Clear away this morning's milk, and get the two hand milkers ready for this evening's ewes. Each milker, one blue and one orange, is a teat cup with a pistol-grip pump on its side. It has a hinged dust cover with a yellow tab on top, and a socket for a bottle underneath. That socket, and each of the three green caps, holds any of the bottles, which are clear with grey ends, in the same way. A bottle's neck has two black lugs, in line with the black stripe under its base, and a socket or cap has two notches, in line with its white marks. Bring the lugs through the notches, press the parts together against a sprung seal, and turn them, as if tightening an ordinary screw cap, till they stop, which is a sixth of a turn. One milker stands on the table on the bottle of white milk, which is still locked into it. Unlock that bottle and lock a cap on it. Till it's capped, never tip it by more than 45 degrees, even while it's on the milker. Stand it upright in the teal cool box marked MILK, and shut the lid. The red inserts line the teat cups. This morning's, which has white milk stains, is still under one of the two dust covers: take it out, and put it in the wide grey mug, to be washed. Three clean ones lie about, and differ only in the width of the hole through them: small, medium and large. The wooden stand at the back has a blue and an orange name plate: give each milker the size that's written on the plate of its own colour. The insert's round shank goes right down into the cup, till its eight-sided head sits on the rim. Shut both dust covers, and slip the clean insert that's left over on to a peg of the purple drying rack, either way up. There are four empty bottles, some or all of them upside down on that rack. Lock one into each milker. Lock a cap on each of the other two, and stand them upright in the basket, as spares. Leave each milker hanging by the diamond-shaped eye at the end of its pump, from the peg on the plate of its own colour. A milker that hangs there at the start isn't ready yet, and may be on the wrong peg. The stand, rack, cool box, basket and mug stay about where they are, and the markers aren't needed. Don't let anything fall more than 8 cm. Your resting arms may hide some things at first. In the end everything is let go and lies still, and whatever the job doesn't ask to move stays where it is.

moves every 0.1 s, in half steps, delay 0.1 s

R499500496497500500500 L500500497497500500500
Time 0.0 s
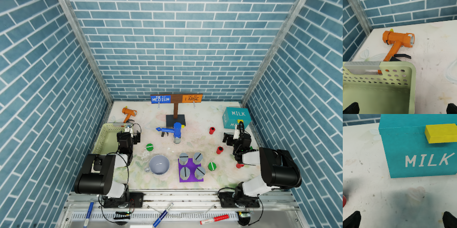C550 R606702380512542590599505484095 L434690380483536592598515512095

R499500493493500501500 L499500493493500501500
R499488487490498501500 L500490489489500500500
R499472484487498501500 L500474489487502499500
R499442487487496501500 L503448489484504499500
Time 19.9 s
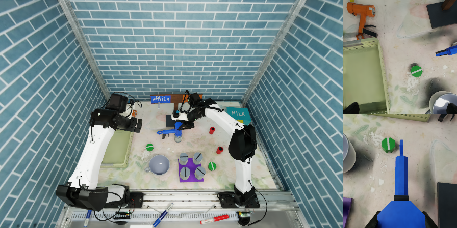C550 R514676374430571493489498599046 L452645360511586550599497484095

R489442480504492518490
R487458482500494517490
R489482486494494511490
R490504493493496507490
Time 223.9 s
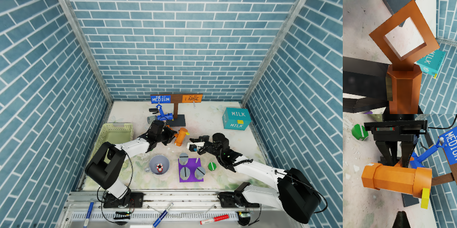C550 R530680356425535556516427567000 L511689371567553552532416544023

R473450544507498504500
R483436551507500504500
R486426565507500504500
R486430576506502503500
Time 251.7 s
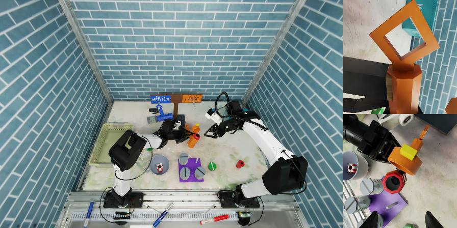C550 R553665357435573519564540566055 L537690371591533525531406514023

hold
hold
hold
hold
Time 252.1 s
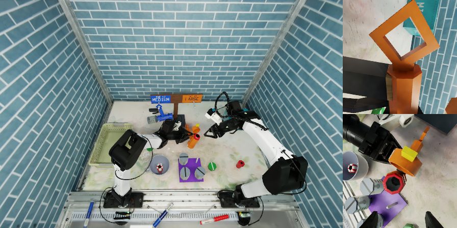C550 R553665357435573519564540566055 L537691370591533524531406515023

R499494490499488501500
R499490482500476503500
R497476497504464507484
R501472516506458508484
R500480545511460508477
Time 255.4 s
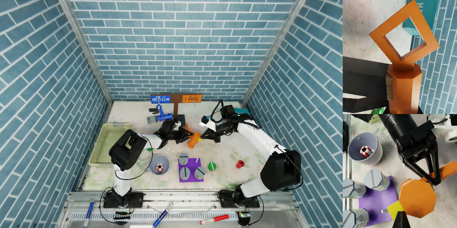C550 R546669353422563504524524594000 L537691371591533525530406514023

R518484493
R508496489
R504504487
R503502492
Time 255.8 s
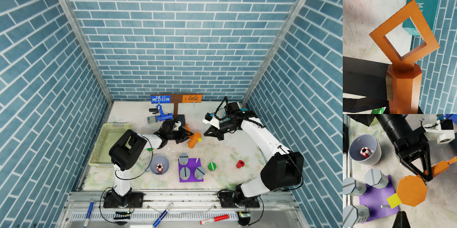C550 R549665353423563505525523594000 L537691371591533525530406514023

R501502493
R501502493
R503502494
R501502496
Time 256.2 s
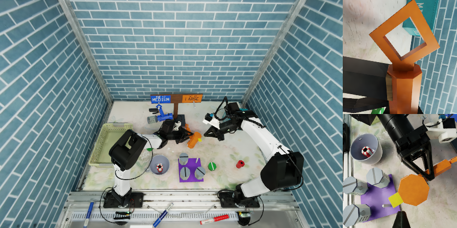C550 R549665353423563504525524594000 L537691371591533525530406514023

hold
hold
hold
hold
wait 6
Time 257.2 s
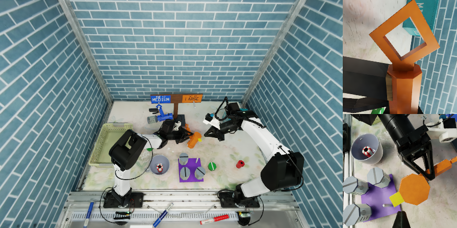C550 R549665352422563504525524594000 L537691371591533525530406515023

hold
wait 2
L497494500500506500490
L494490500500512500490
L482474510500520503490
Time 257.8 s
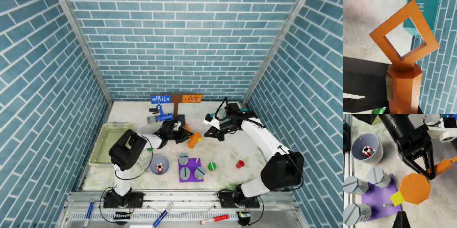C550 R549666352422563504525525594000 L536691371591534524531406516023

L476454518504528504490
R501504496496502496500 L472428523507530504490
R501506490492506492500 L467416516506530506490
R501508487490506490500 L472426497503528506490
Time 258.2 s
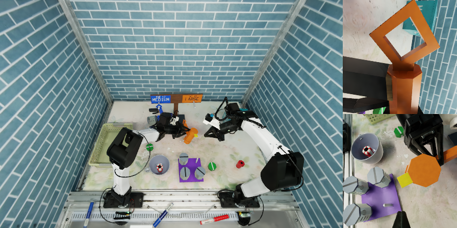C550 R549666352422563504525525594000 L531686377591536518534407513023

R503510477486512483514 L476422487497526503490
R501516467482514476514 L479418484494522500490
R503518460480516472511 L477412489493520499490
R501516456480518466516 L476404496496516496490
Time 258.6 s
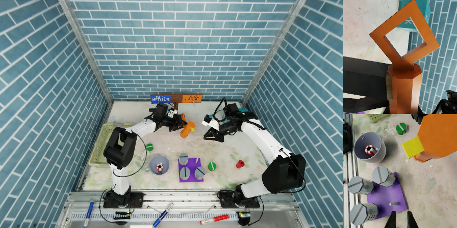C550 R548665348425566503528528592013 L527675381592538512537408510023

R501516453480520463516 L475398500496512493490
R501514453482520462509 L477406497496510493490
R494510455484524459516 L480414497497508492490
R489506458487528453516 L483422497499508493490
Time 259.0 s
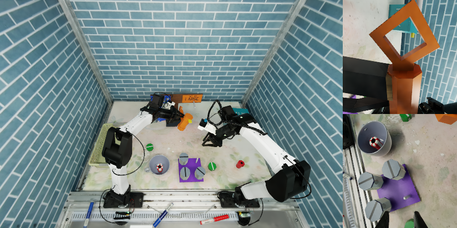C550 R545665340434575500536531588032 L523662385592537511536407510023

R472500469493530451525 L490440493500508494490
R463492486500532452517 L496456490500508494490
R453500507504534453520 L501478484499508496490
R448518521503536455511 L503486483499508496490
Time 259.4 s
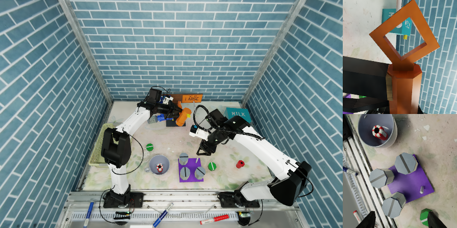C550 R537664330450586499545527585063 L521654387593535512534407509023

R448542530501536453506 L503486483499508496490
R451554533504536453500 L503484483500508494490
R460560531507534456500 L504484484500508494490
R472558531510532462500 L503486486501508496490
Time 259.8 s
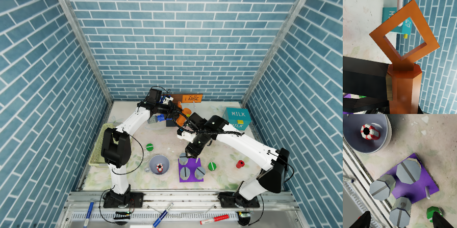C550 R527671330469595500558520579071 L521654386593535511534406510023

R483548531511528469500 L501488490500506497490
R489540531511522475500 L501490493
R489532528510518479500 L500488497
R490528524510512482500 L500490500
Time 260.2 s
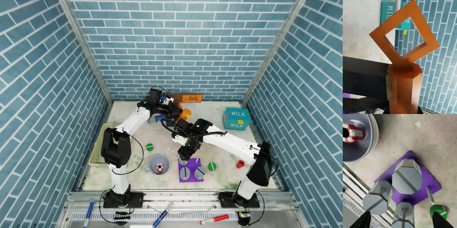C550 R524679330483599501567511573071 L521654385594534508533406510023

R492526523510510484500 L500492500
R493522521510508484500 L500496500
R493516521510506487500
R493516521510506487500
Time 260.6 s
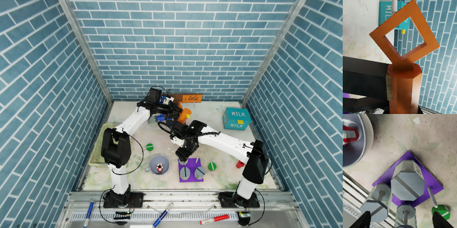C550 R522683330488599501570508571071 L521653385594533508533406509023

R496518518508504489500
R494518517508504489500
R496518518508502489500
R496514518510502490500
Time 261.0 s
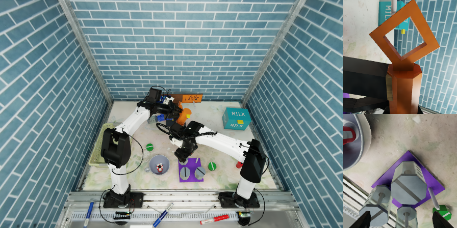C550 R522685330490600500571507570071 L521653385594533508533406509023

R497510520508502492500
R497506520510502493500
R497506520510502493500
R497506520510502493500
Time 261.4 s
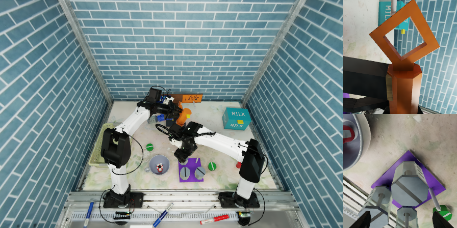C550 R522686330492600500571506571071 L521653385594533508533406509023

R497504517508502494500
R499502513507502496500
R500498508
R499498504
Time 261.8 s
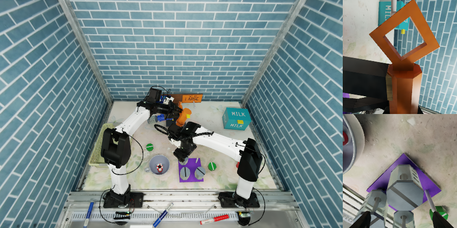C550 R521687332495600504571501570071 L521653385594533508533406509023

hold
hold
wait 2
R497508503500500503500
R496514510
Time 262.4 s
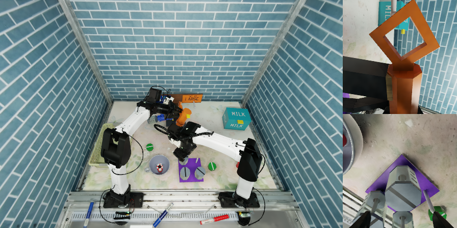C550 R521687333495600505572500570071 L521653385594533508533406509023

R496530510500498506500
R500544508
R503554503
R506550503
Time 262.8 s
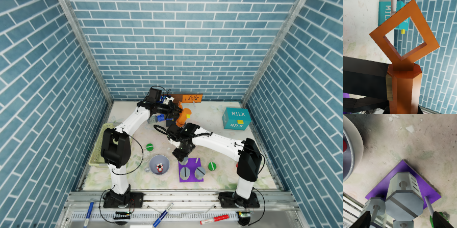C550 R520690334493600506571501570071 L521653385594533508533406509023

R506544503
R506532503
R507528501496498499500
R510526499
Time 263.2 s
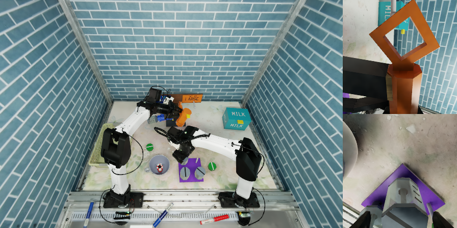C550 R520695334492599507571501570071 L521653385594533508533406509023

R513530496494498497500
R517530494494498497500
R516528493494498497500
R516526496494498497500
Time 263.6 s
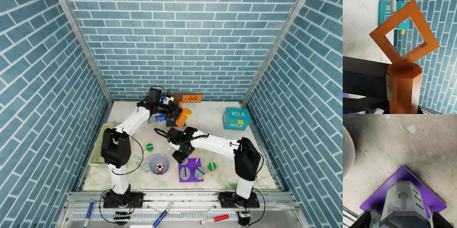C550 R520697334493600506572501570071 L521653385594533508533406509023

R514522494494498497500
R513518496494498497500
R513516496494498497500
R513514496494498497500
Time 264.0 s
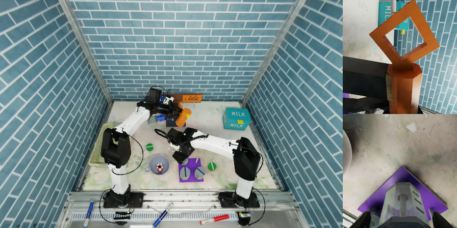C550 R520699334493600506572501570071 L521653385594533508533406509023

R513512496494498497500
R513512496
R511510494
R507508493
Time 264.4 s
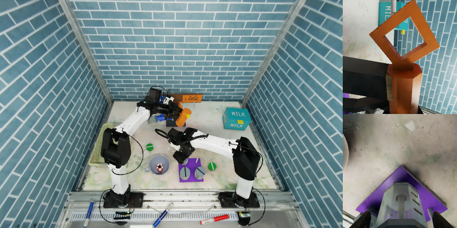C550 R521700334494600505572501570071 L521653385594533508533406509023

R503504494
hold
hold
hold
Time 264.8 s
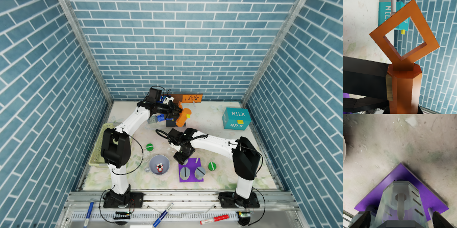C550 R522700333494600503571502571071 L521653385594533508533406509023

hold
R500500500500500500460
R500500500501500499460
R500500500501500499460
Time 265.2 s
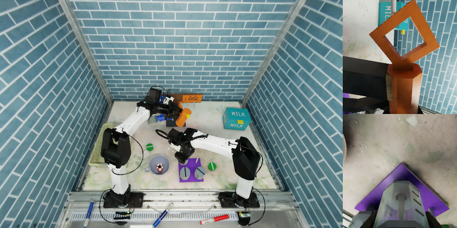C550 R522700333494600503571502571052 L521653385594533508533406509023

R500498500500500500460
R500500500501500499460
R500500500501500499460
hold
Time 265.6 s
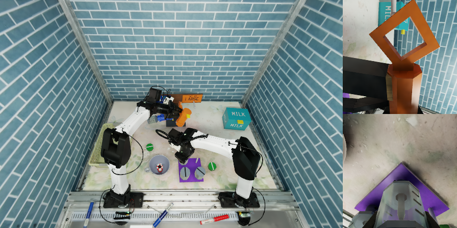C550 R522700333494600503571502571050 L521653385594533508533406509023

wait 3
R506488497499502499490 L494498497489498500490
R511476494496502496490 L489494494476494501490
R513448493 L477480497463490503490
R510422493496500496490 L465464499455486503490
R506400494 L453446504452480503490
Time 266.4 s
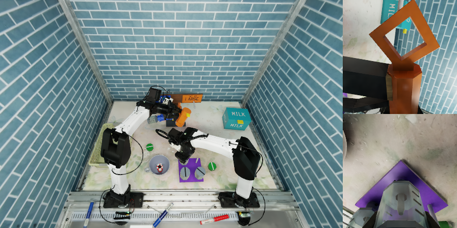C550 R522698333496600502571501571050 L520652384593535508533408519023

R506390494500500500490 L448450504446478503490
R507402496 L442460501442474504490
R508414494500500500490 L439466501442472504490
R503428500507504501490 L435478503442470504490
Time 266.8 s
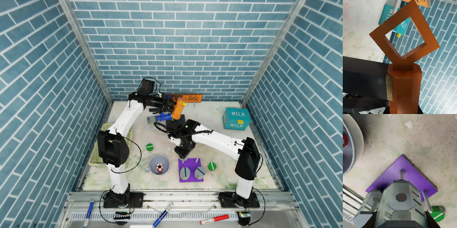C550 R521684334495600503571502571050 L512640386592537514529412538023

R494442506513506504490 L432486506443468506490
R486452517525512508490 L432498509443466506490
R476454527537516514490 L434506510445466507490
R469450531547518518490 L438524511443466506490
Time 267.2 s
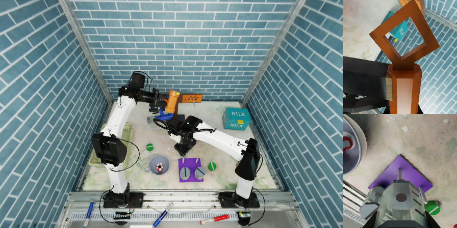C550 R521678335495600507573498569050 L501632387589541521522421558023

R466444534554522523490 L441538514443468506490
R469440534557524525490 L448560516441470506490
R470440535558528527490 L455570517439472504490
R470440538561530527490 L465584516436476504490
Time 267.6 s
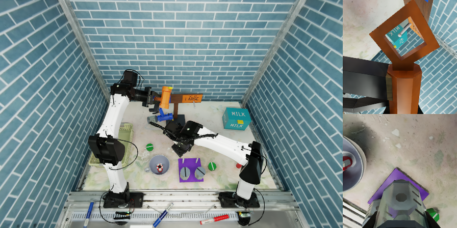C550 R516676337492596527577489563050 L492632388584547527512434574023

R470438541562530528490 L473594513435478503490
R467434541562530531490 L482604507434482501490
R467430544564530533490 L489608500432484500490
R467426544565530534490 L500618492429488500490
